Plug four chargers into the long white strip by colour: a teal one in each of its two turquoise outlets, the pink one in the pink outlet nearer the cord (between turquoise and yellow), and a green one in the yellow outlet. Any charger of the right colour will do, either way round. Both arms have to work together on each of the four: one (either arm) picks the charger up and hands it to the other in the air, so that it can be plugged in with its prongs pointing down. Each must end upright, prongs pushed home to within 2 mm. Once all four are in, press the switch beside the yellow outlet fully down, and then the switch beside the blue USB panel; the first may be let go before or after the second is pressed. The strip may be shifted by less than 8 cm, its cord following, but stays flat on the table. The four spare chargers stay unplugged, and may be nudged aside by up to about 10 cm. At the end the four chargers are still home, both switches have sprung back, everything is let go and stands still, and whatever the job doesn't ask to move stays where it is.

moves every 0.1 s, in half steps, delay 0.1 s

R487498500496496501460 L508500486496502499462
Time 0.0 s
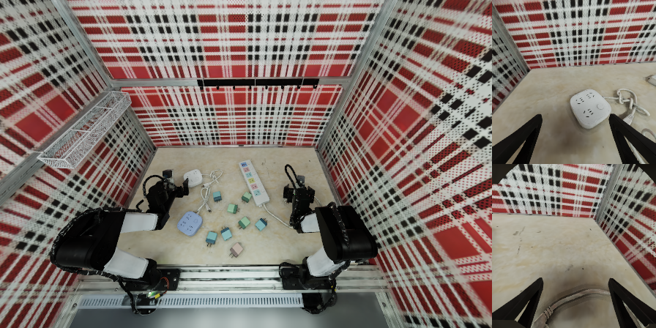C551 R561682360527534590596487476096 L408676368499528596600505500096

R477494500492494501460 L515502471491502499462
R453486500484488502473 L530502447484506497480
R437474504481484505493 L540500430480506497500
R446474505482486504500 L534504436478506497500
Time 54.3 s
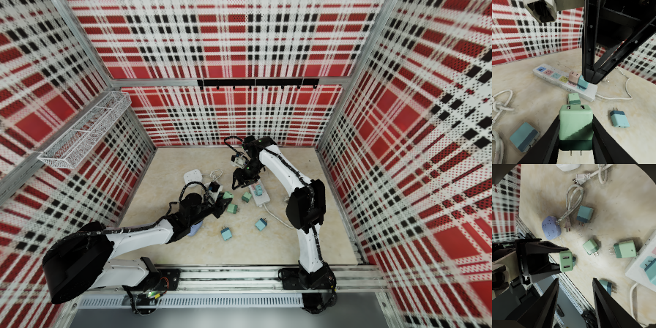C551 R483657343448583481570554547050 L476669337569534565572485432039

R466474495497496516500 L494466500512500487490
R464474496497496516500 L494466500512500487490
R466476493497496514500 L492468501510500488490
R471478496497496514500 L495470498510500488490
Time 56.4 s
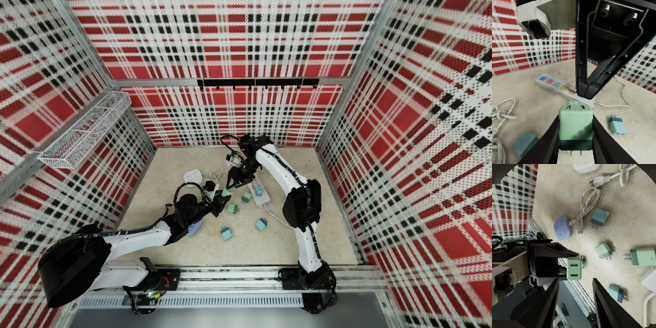C551 R477654342442578477564562546050 L475664338571524567571485431039

L500504500
R494508494 L500504500
R485518488499502503500 L500504500
R477530485 L500504500
R472534481
R472518487504502505500
R473508491506502506500
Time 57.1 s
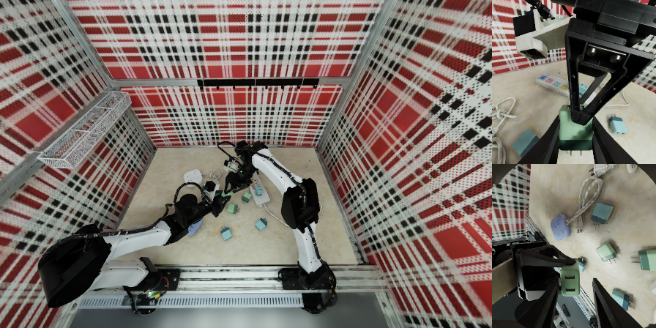C551 R474661339443578474565562544050 L475664338570525566571485431039

R482496496508504505500
R488490496508504505500
R497482497506502506500
R501478497506502504500
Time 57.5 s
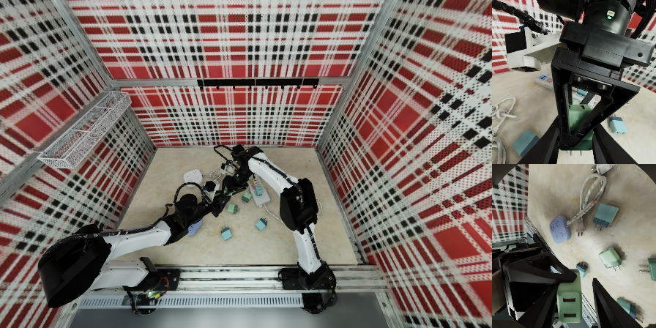C551 R471665339443578474565562544050 L475664337570525566571485431039

R503476497506502504500
R503476497506502504500
R503476497506500504500
R504476494506500504500
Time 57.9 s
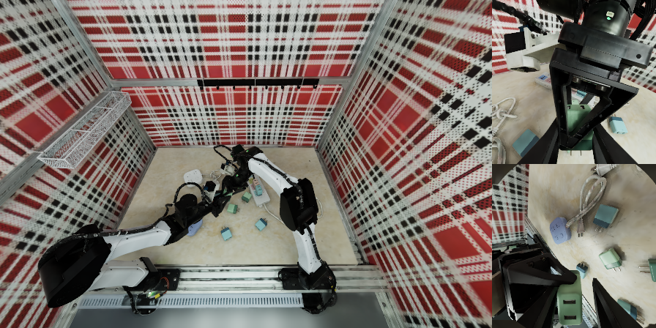C551 R470665339442578475565562544050 L475664337570525566571485431039

R504480494505500502460
R504488494503500501460
R502498499500500500469
R499500498498500501474
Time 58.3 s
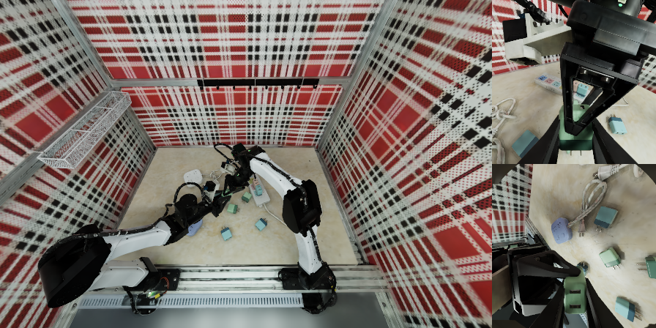C551 R471662338442578477564562546026 L475664337571525566570485431039

R499500498498500501475
R499500498498500501475
L498504501500500500520
L498502501500500500520
L498502501500500500518
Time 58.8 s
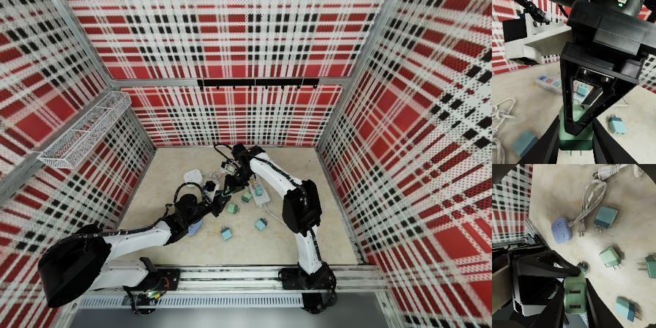C551 R471662338441578477564562546026 L475664337571525566570485431049

hold
hold
hold
R512492509 L483494483
R524480515503502497490 L467490467
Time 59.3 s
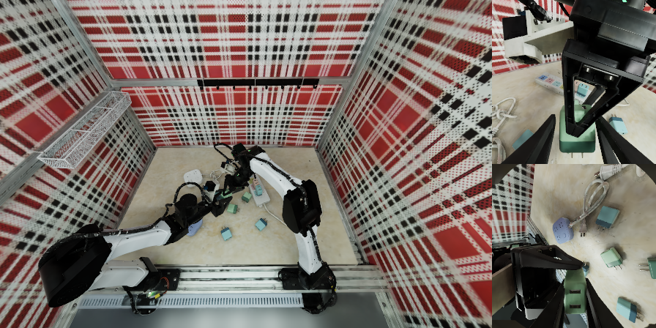C551 R471662338441577477564563545026 L475664338570525566571485431058

R536482536512506491490 L453492464492492501500
R547488553519510489490 L450492469484484504500
R555504569527516482490 L462510490472474506500
R558514577532518476490 L470536505462466512500
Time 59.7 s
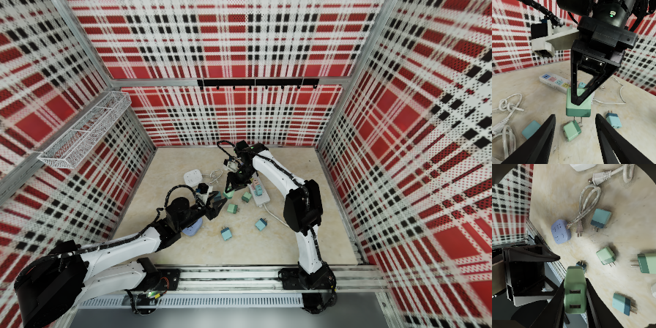C551 R475660341442579480567560544026 L469661333568525569573482434058

R555518582535518474490 L476546517456460514500
R554522585537520474490 L481536524458458513500
R557524588538522471490 L479536525458456513500
R560526589538522471490 L477540523458456513500
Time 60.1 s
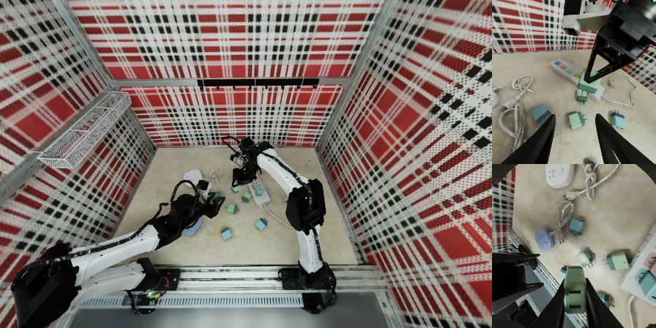C551 R482663351450586495576547546026 L466665336554542573584476451058

R560522593540524470490 L477540519456456514500
R560520595541524472490 L475540518458456513500
R561518597541524472490 L476536515458456513500
R562514599541524472490 L473538514458456513500
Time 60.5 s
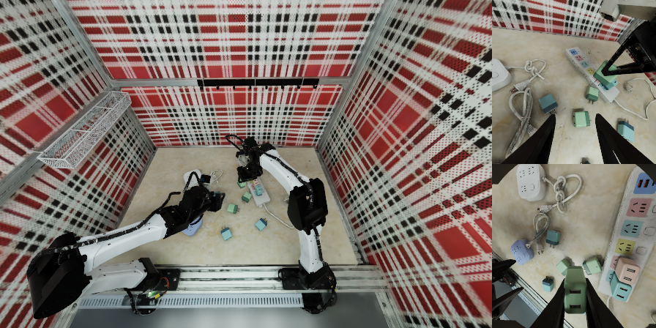C551 R490669362462592513585529544026 L464670342535560572593472478058

R562512601541526472490 L474536511458456513500
R562516601541526472490 L472536510458456513500
R558526589537524472490 L469536509459456515500
R552532579531522474490 L468536505461460516500
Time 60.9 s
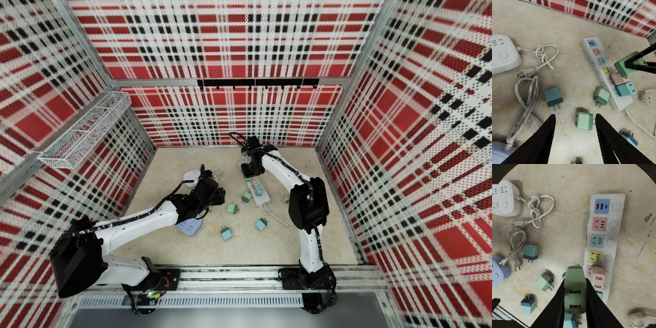C551 R497671372474592531591513539026 L464674346520575563596474501058

R541530566524518478490 L466530500469466515500
R531534550515514484490 L465530498471470515500
R525542540508512486490 L467528497473472514500
R524552530502510489490 L473524501475476513500
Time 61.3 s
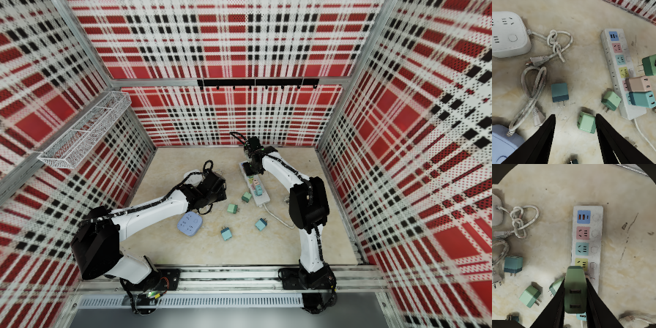C551 R499672377480590539593505536026 L462678348508584554596479518058

R522550524500508489490 L475520496481482513500
R520544520500508489490 L479518490485488512500
R518538521500506489490 L481518488489492510500
R516538522501506491490 L484518491491494510500
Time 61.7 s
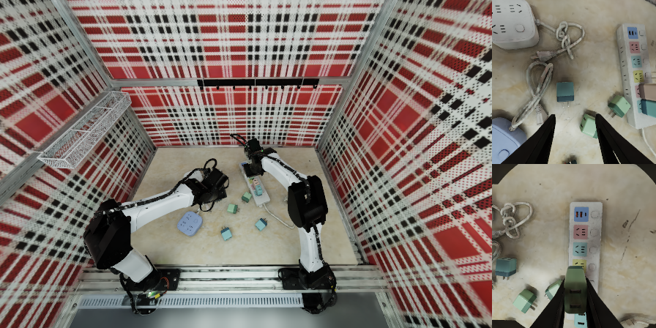C551 R500676377482591537594504535026 L460681348503587548595483525058

R516540520501506491490 L487520494491494510500
R516540520500506489490 L488520496491494510500
R516536520501506491490 L488512496493496509500
R516532520503506490490 L488504496495496508500
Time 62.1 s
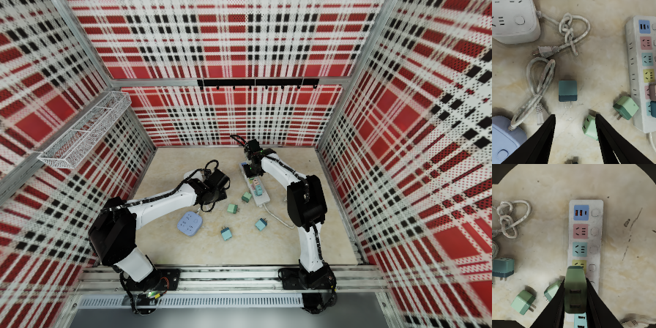C551 R500678377482591537594504535026 L460684348500589545595486528058

R516528520503506490490 L490498495496498506500
R516528520503506490490 L490498497498498505500
R516526520503506490490 L490500495498498505500
R516526520504506492490 L490502495496498506500
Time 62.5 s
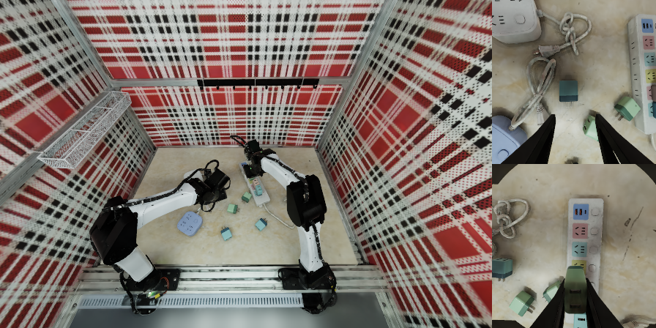C551 R500678377483591537594503535026 L459684348499589545595487528058

R512522517502506493490 L490500497498498505500
R510514511502504495490 L493500498
R507504508 L495502498
R502498506 L496500499
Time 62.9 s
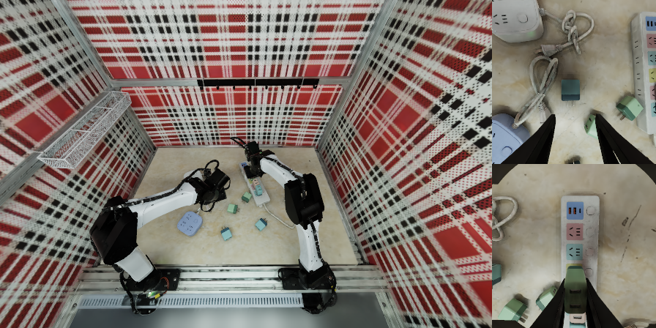C551 R502682379487592538594500533026 L459684347498590544595488529058

hold
hold
hold
hold
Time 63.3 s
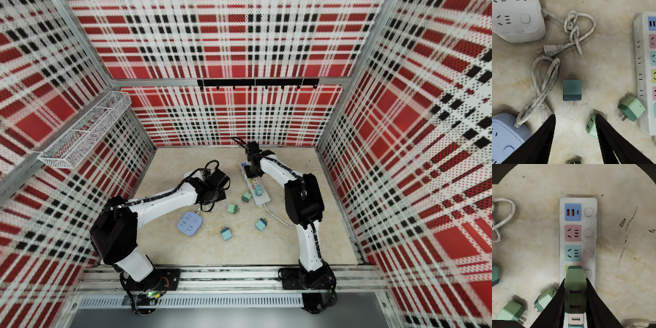C551 R502682380488592538595499532026 L458685347497590544595489529058

hold
R501498497
R504496494
R506496494
R505496492
R504494492
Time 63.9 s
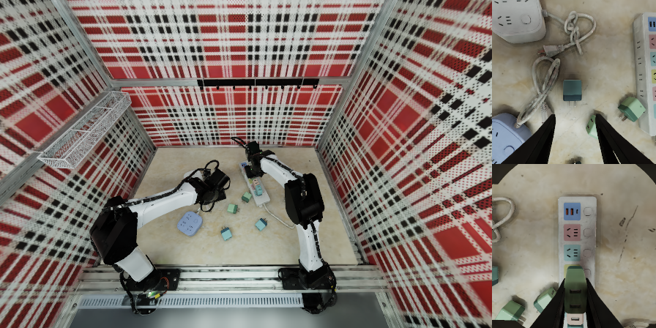C551 R503682380488592538595499532026 L458684347497590544595489529058

R501490496
R499486496
R499486496
R499486496
R499486496
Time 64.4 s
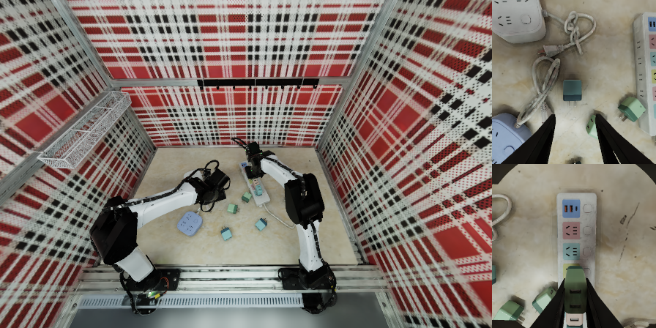C551 R503683379489592537595499532026 L458684347497590544595489529058

R499484498
R498482501
R498484501
R498488501
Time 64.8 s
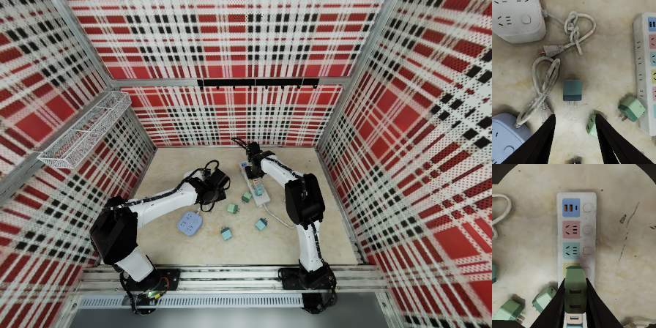C551 R503682379488592538595499532026 L458684347497590544595489529058

R500496500
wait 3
R498506501
R498508501
R498512501497498499490
R497518499
R497522499495500498490
R499528498495500498490
R499532498492500496490
R499538496490500497490
R499542496490500497490
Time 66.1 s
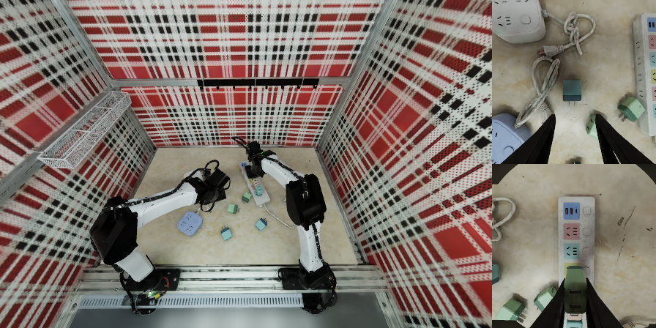C551 R503681379488591539595499532026 L458684347497590544595489529058

R501548496490500495490
R499548496490500495490
R499546496490500495490
R499542496490500497490
R499538496490500497490
R499536496492500496490
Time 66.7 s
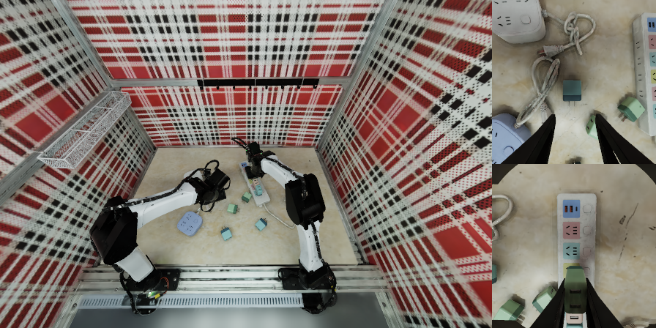C551 R503682379488592538595499532026 L458684347497590544595489529058

R499536496492500496490
R499532496492500496490
R499518498
R501506497
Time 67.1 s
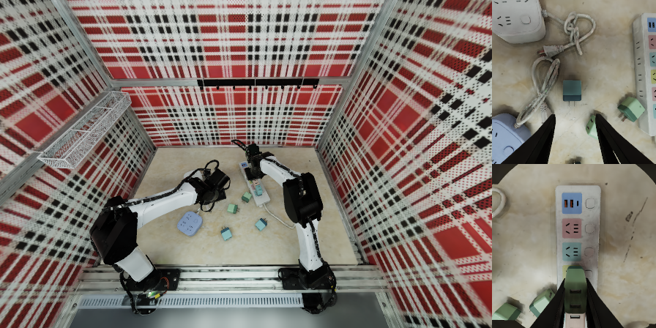C551 R503687379489593535595499532026 L458684347497590544595489529058

R501504496
R501504496
R501504497
R503504497
